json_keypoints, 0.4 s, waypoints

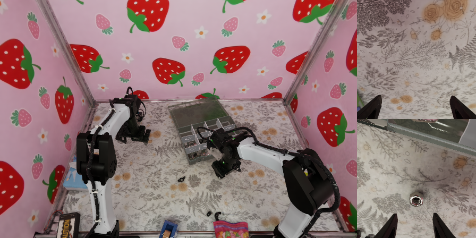R 273 -128 58, 7 6 -100, 53 -85 -2, 50. L 402 256 102, 0 0 -100, -12 -99 0, 96. Camera -124 46 900, 64 1 -77, 0 -100 -2
{"right": {"points": [265.2, -135.6, 177.2, 254.6, -98.4, 58.3, 291.6, -158.1, 57.1]}, "left": {"points": [402.6, 255.7, 222.1, 395.2, 198.7, 101.9, 409.2, 313.5, 102.3]}}

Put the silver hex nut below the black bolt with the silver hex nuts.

{"right": {"points": [265.1, -134.8, 136.5, 254.9, -98.3, 17.2, 293.3, -158.2, 16.8]}, "left": {"points": [402.5, 255.7, 222.1, 395.0, 198.7, 102.0, 409.0, 313.5, 102.3]}}
